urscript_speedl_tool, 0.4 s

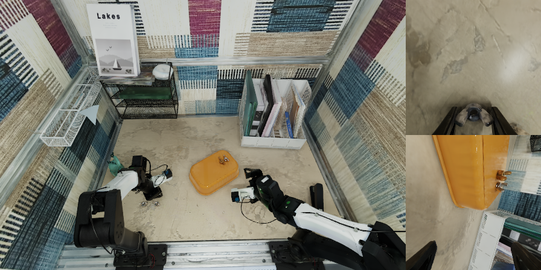R 188 792 376, -30 55 78, -20 -83 51, 88. L -223 873 356, 28 95 14, 53 -3 -85, 42. Camera 891, -1 78 62, 100 1 0

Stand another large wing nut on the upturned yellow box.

speedl(in_tool([0.000, 0.000, 0.000, 0.00, 0.00, 0.00]), a=5) # right
rq_move(1) # right
speedl(in_tool([0.023, 0.011, -0.088, -0.01, 0.00, 0.00]), a=5) # left
rq_move(149) # left
